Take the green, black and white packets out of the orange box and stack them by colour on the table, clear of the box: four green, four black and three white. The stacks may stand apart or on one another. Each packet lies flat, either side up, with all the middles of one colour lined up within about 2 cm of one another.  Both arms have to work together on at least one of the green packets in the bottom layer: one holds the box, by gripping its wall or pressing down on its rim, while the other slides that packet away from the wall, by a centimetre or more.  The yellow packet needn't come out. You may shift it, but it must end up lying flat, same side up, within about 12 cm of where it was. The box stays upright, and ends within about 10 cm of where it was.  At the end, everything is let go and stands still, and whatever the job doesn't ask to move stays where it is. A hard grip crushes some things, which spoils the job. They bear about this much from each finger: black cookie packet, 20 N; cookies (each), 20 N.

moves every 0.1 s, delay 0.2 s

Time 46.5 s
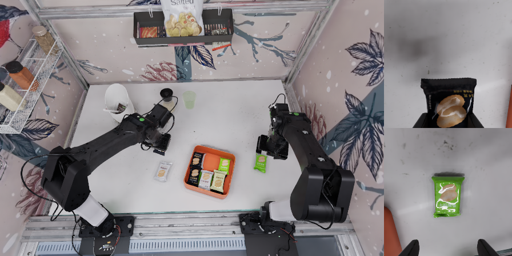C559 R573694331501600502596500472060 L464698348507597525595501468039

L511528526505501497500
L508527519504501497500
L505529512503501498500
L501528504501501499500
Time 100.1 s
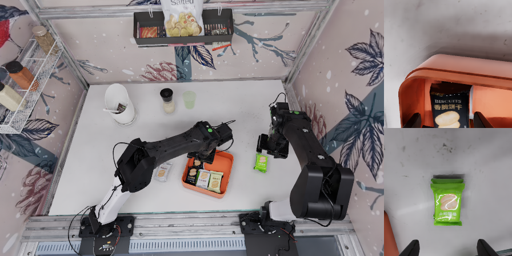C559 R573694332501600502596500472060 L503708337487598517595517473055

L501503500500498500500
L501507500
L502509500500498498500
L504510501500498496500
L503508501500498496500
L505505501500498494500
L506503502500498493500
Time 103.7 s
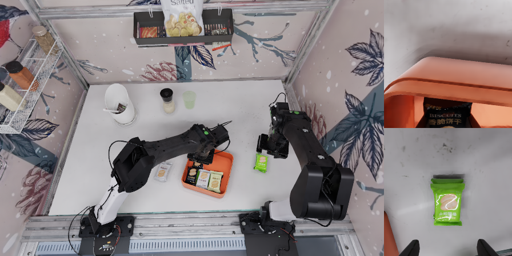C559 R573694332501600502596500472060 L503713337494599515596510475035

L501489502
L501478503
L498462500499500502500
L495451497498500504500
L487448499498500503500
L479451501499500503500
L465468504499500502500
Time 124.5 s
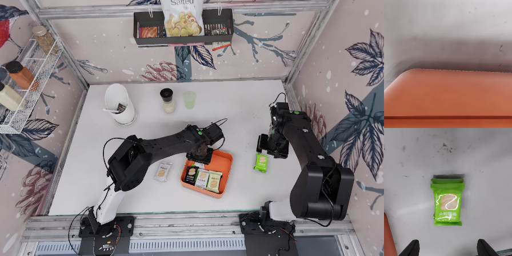C559 R573694332501600502596500472060 L505717338507599512595497470040

hold
hold
hold
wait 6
L499500499500500501495
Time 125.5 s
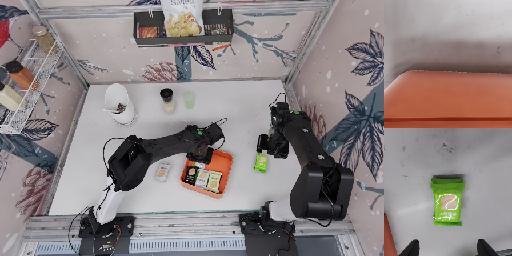C559 R573694332501600502596500472060 L506717338508599512595496470040

L499500499500500501495
L499500499500500501495
L499500499500500501495
L499500499499500501495
R500499500500500500495 L499489497499500500508
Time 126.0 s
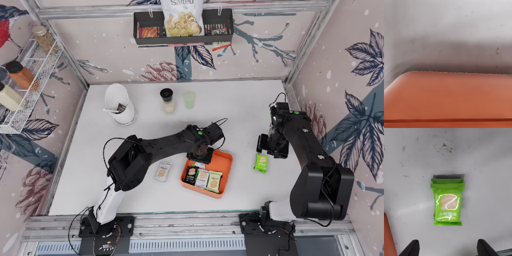C559 R573694332501600502596500472060 L506717338508599512595496470039

R500500500500500500495 L498478496
R500500500500500500495 L495464493499500502500
L492451491498499503500
L491455491499499503500
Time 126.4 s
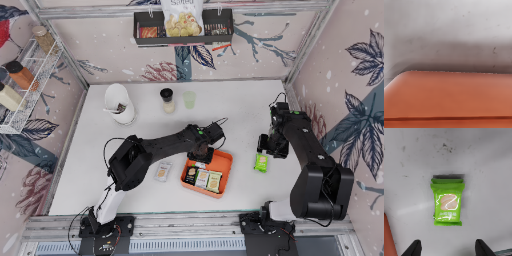C559 R573694332501600502596500472055 L506715338507599511595496469039

L485452489499499503500
L480449485498499504500
L480443485
R488500496 L478446486502499498500
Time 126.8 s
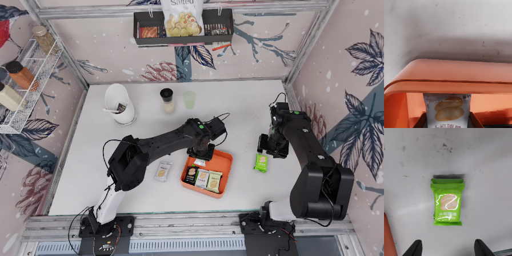C559 R573694332501600502596500472054 L505707337503600508595499470039

R477500491500499500500 L471455485505499494500
R465500486500498500500 L463469482504499496500
R460500482 L461480481503500497500
R461501481500501499500 L465486485503500498500
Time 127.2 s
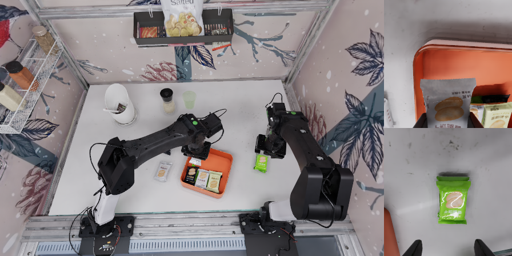C559 R566693330501600503597500476054 L496696331505599509595498470039

R462502480 L462491486503500498500
R463502480499503500500 L460492485504501499500
R463502481499504500500 L458491484504501499500
R475502486499504500500 L469489489504501498500
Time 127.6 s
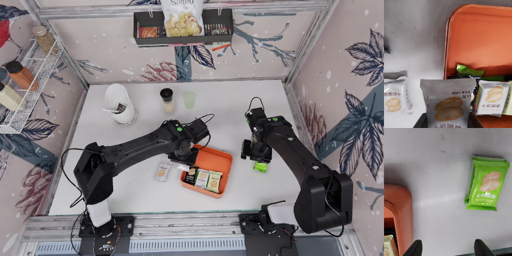C559 R554693326500600503598500480054 L486697326504600509595499470039

R475502485499504499500 L468490490505501499500
R472502484499504499500 L465493489505501499500
R464502481 L457496484504501501500
R475502486499503499500 L466493489504501500500
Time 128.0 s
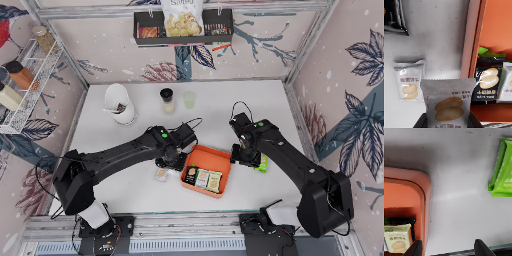C559 R543693322500600503598501480054 L477697322505599509595499469039

R476502489499504499500 L472492492505501500500
R476502491499504499500 L475494493504501501500
R472502490 L474497492503501502500
R473500493 L475496493504500501500
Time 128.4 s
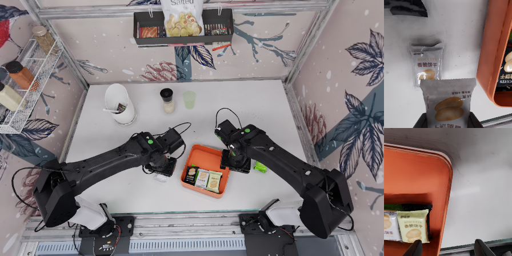C559 R535694316501600502598500481054 L468697318505599510595499468039

R481500497501503500500 L480495495504500501500
R483500498501503500500 L485495497504500501500
R485500499 L489494499503500501500
R486500499 L490495499503500501500
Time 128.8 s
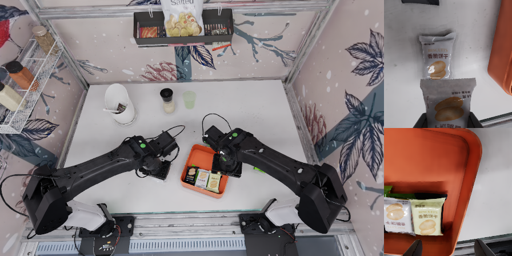C559 R528694313501600502598499481054 L464697316505599511595499468039

R487500500 L490495499503500501500
R488500500 L490495499
R488500500 L490495499
R487500500 L492496499
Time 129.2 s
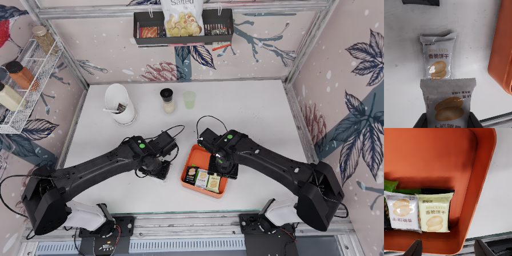C559 R525694312501600502598499481054 L464697316504599511594499467039

R490500500 L495497500
R492500502 L496500499
R495500503 L498501499
R496501503 L499501499
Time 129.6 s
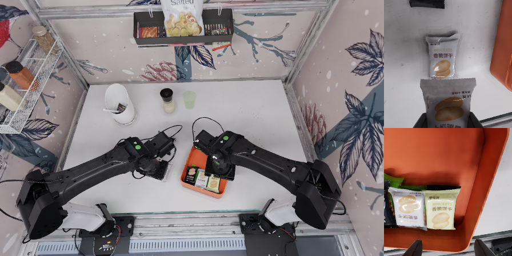C559 R522694311501600502598499480054 L462695316504599514595500467039

R496501503
R496501502
R497500502
R498500502
